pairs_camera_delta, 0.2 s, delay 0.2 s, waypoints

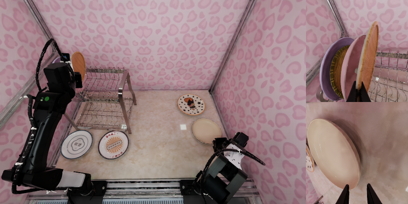R 382 262 853, -5 12 99, 6 99 -11, 25. L -395 -133 651, -39 -52 76, 90 -7 42, 5. Camera 890, -1 -64 -77

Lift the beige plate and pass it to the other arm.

R: position x=+0 y=+2 z=+5 rotation rx=+0.0 ry=-0.2 rz=+0.1 grip=+1 | L: position x=-2 y=+2 z=+1 rotation rx=-0.2 ry=+0.4 rz=+0.0 grip=-5
